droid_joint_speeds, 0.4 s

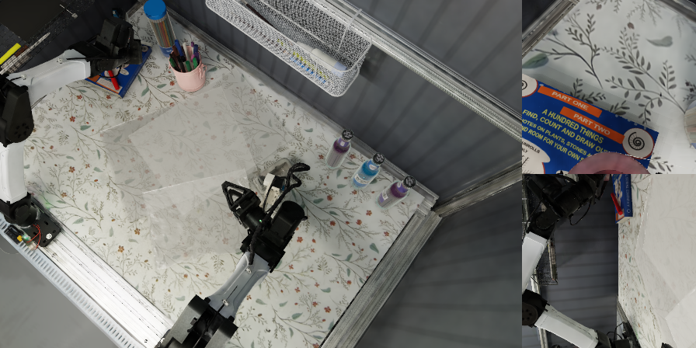R joints 2 106 61 4 -74 49, 392 -126 162, 17 97 -18, -2 -18 -98, 50. L joints 5 129 99 -22 -20 -24, 566 419 74, 55 40 -73, 59 -81 0, 47. Camera 244 -343 1120, 23 18 -96, 62 -78 0

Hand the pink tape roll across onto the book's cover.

[0.00, 0.01, 0.00, 0.00, 0.00, 0.00, 0.46, 0.02, 0.08, -0.01, 0.08, -0.01, -0.02, 0.97]
